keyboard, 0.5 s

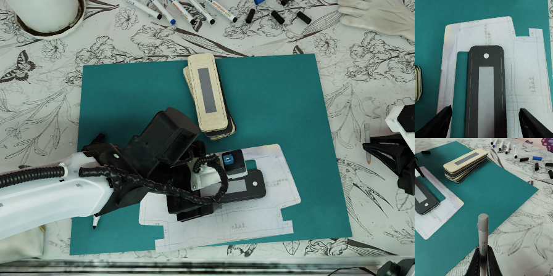R 288 617 247, -68 52 52, 61 1 79, 8. L 11 665 191, 60 79 11, 15 2 -99, 77. Camera 712, 0 92 39, 100 0 0

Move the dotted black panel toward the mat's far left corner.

R> s1 x8
